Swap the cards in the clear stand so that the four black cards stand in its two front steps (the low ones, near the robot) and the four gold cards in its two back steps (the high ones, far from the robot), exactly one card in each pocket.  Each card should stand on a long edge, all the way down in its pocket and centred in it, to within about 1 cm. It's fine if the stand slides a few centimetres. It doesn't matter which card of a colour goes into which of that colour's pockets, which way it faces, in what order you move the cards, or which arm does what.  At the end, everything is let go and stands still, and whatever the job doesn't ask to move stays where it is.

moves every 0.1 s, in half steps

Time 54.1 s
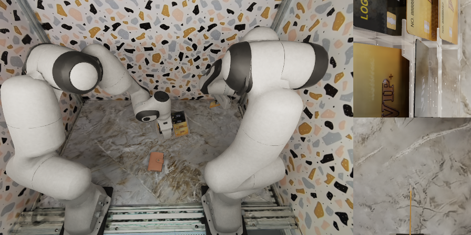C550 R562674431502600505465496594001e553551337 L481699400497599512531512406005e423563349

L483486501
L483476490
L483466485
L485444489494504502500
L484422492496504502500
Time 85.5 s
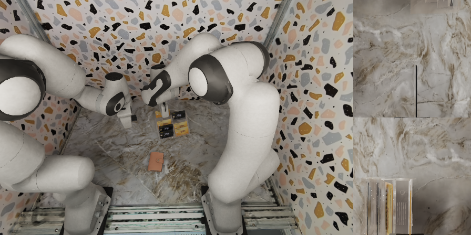C550 R481681415503600492473509596001e532557341 L435674397498600507528507404001e410546312

hold
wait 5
R498502505
R496500510498498501499
R495500513
R495500513
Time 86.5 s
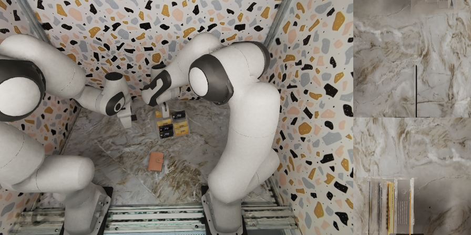C550 R482680415503600491472509596001e532557341 L435674397498600507528507404001e410546312

R494500511
R492500512
R491500510
R491502510
R493504509
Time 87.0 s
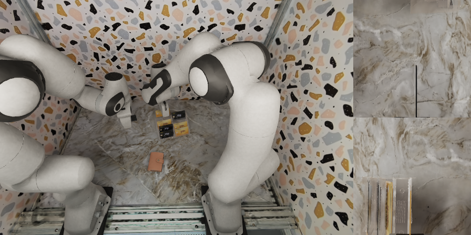C550 R481679416503600491472509596001e532557341 L435674397498600507528507404001e410546312

R494506507
R495508504
R497510503
R499508503
R499506503
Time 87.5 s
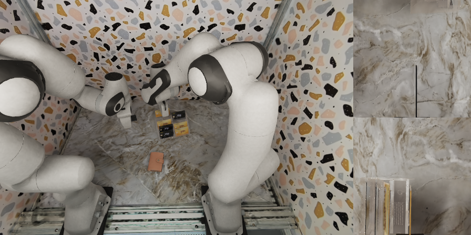C550 R481680416503600491472510595001e532558342 L435674397498600507528507404001e410546312

hold
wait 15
R503498492
R505498487
R507498482
R509498479
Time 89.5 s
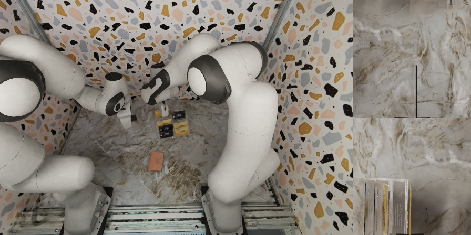C550 R480681416503600491472510595001e531558342 L435674397498600507527507404001e410546312

R507498482
R507498486
R506498489
R507498491
R507500491
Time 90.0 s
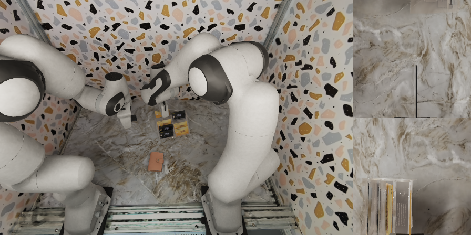C550 R481680415503600491471510595001e532557342 L435674397498600507527507404001e410546312

R505500491
R504500494
R503498497
hold
hold
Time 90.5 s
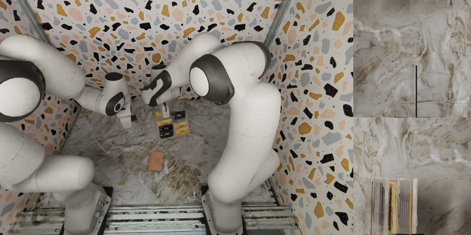C550 R482680414503600491471509595001e532557341 L435674397498600507527507404001e410546312

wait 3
R497508503
R495514504
R495520504
R496526502
R498532496
R501534491
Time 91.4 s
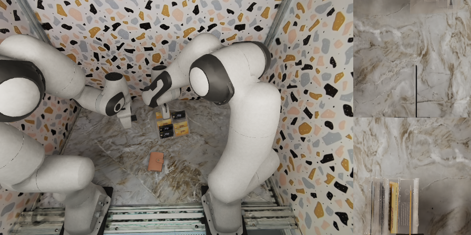C550 R482681414502600492471509595001e532557341 L435674397498600507527507404001e410546312

R501532491
R498532494
R494532500
R491530504
R492530501
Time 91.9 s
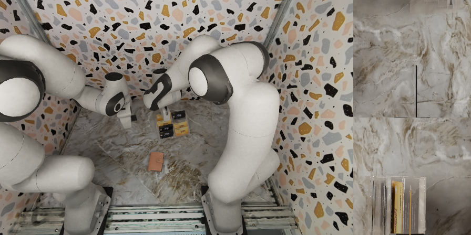C550 R483685412502600491472509595001e532557342 L435674397498600507527507404001e410546312

R495532498
R497528497
R498524494
R497520493
R496516495
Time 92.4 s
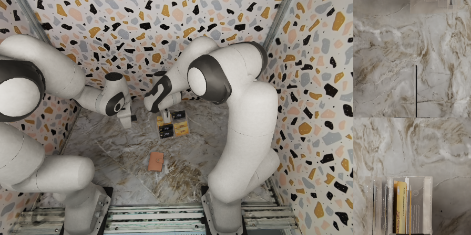C550 R483687411503600491472509595001e531558342 L435674397498600507527507404001e410546312

R495514498
R494512500
R494510500
R494510500
R496510502
R497508503
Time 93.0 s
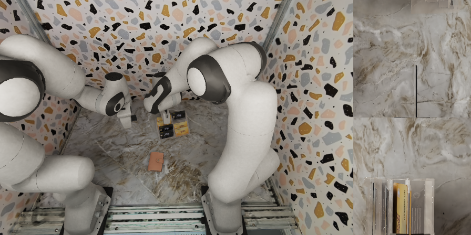C550 R483688410502600491472509596001e531558343 L435674397498600507527507404001e410546312

R497504503
R498502505
R498498505
R498496505
R498496505
R498498505
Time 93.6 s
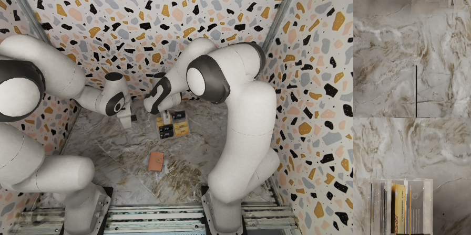C550 R483689410502600491472509596001e531559343 L435674397498600507527507404001e410546312

hold
hold
hold
hold
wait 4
R502498499499502498514
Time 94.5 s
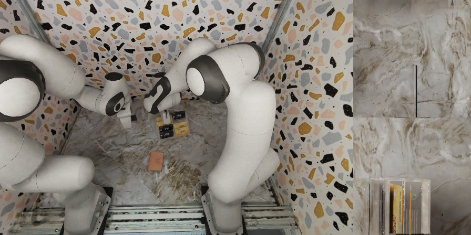C550 R482689411502600491472509596001e531559344 L435674397498600507527507404001e410546312

R501498497500502500508
R498498510502500499507
R492500523
R490496528502498499505
R491496530
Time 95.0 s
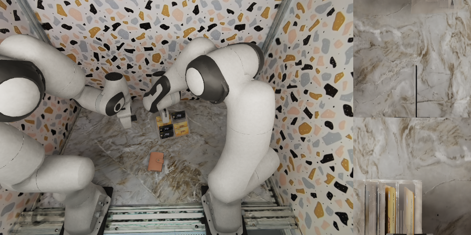C550 R481688413502600491472509596005e530559344 L435674397498600507527507404001e410546312

R499494518
R507492506
R512482497
R517472493
R525448492
